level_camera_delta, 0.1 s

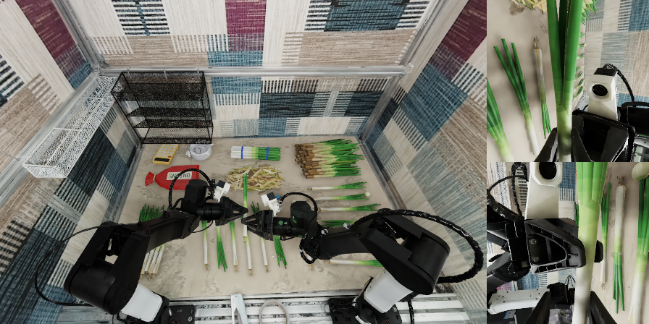R 5 673 285, -97 17 16, 17 98 0, 36. L -9 683 332, 92 36 16, 37 -93 -1, 13. Camera 798, -1 78 63, 100 1 0

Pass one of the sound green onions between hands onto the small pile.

R545503494495516483499 L467490490500502509498
